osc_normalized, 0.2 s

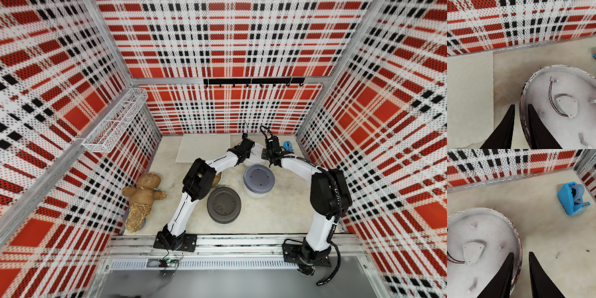R 505 -179 102, 67 -10 -73, -14 -99 0, 24. L 529 -13 103, 77 -12 -63, -15 -99 0, 22. Camera -49 62 796, 64 6 -77, 8 -100 -1

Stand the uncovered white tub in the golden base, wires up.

[-0.002, 0.000, -0.003, 0.000, 0.000, 0.000, 0.49, 0.000, 0.002, -0.002, 0.000, 0.000, 0.000, 0.49]
